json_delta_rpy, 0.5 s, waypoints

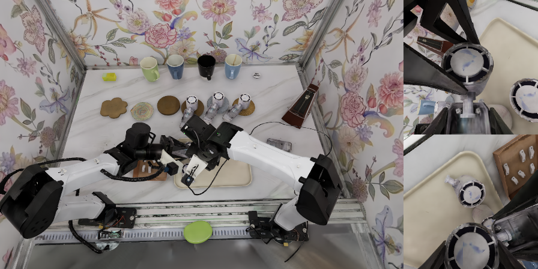R 192 -9 142, 18 27 -94, 41 85 33, 53. L 221 43 127, 24 -89 -39, -57 20 -80, 42. Camera -137 -41 878, 50 3 -87, 7 -100 0

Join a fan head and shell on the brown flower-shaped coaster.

{"right": {"position": {"x": -0.1, "y": -3.5, "z": -1.3}, "rotation": {"roll": -1.1, "pitch": 0.1, "yaw": -0.1}, "grip": 0.77}, "left": {"position": {"x": -1.6, "y": -1.7, "z": 3.8}, "rotation": {"roll": -1.0, "pitch": -0.3, "yaw": -1.2}, "grip": 0.00}}
